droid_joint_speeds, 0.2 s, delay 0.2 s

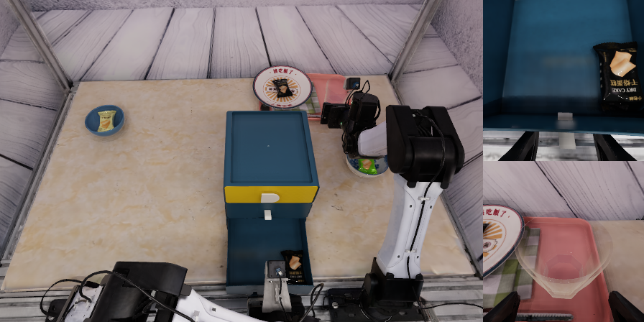R joints -3 125 62 42 -1 -1, 561 -338 55, 93 -5 -36, -5 -100 0, 86. L joints -104 126 92 -70 -38 -108, 17 -72 42, 65 4 -76, 0 -100 -5, 53. Camera -117 -8 747, 57 -2 -82, -3 -100 0

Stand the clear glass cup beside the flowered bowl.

[0.00, 0.23, 0.38, -0.16, 0.00, 0.00, 0.00, 0.12, 0.02, -0.15, 0.19, -0.33, 0.11, 0.39]
